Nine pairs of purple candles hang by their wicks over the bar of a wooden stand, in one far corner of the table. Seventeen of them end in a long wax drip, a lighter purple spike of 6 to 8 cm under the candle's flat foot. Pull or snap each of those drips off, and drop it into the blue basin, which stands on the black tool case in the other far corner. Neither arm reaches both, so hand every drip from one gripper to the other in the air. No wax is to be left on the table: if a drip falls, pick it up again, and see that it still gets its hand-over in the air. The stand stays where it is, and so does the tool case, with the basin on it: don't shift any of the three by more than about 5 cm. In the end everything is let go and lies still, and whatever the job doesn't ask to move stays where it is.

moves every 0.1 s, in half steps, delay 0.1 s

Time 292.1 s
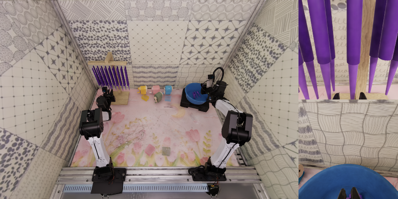C551 R603665425484530594598500517008 L421677421502498600600500498021

R491618508452498493493 L507532515489500498500
R487596496464498495493 L509530504489500498500
R488572492477498496493 L509528502489500498500
R488548490485498499515 L509526502492500500496
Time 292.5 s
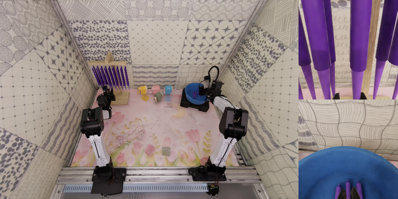C551 R604678427486547587599500516008 L421678423502498600600500498021

R488536492491498498515 L509524502492500500500
R488532492492496500512 L509522502494500499480
R488530492492496500500 L504518501494500499482
R479516488492496500506 L500512500496498501494
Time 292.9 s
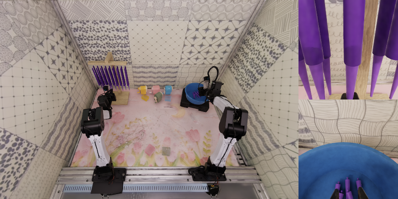C551 R604679427486548587599500516022 L422680423502500600600499498005

R470500483492496500506 L498512500
R449478469492496500500 L498522500
R431450458494498499500 L500532500
R407426439502492502500 L505540483
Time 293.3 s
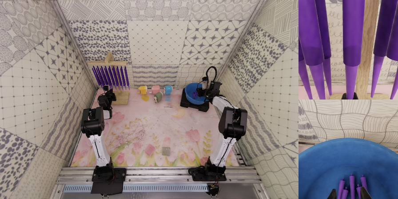C551 R601679426485551585599500517027 L422680424501500600600499499004

R393418423509486506500 L508548468
R385436412512476512500 L534546432492502500497
R384456415513470514500 L555542406489502498497
R374466418518460519500 L596496396498516500497
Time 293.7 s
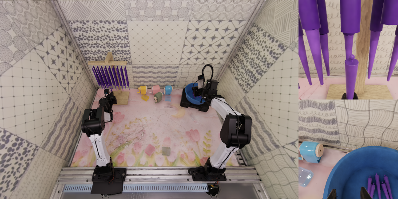C551 R585667416478546586597500525027 L424689418501506600600499499004

R366466418522454520500 L621422401516530501497
R360460419529450523500 L639380418529544501497
R358454418533446524500 L650386424528554499497
R356454420536446526500 L660412430520564498497
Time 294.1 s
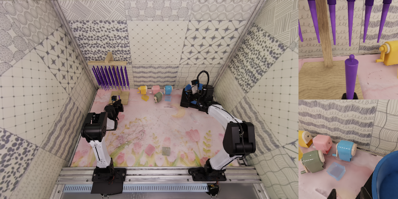C551 R566665404457537582589504545027 L443689403516509598599497484004

R356454418536444526500 L668432431514570499497
R356458420535446524500 L671440434512572500497
R356458418535448524500 L673444434508574498497
R360460421533452522500 L675446438508574498497
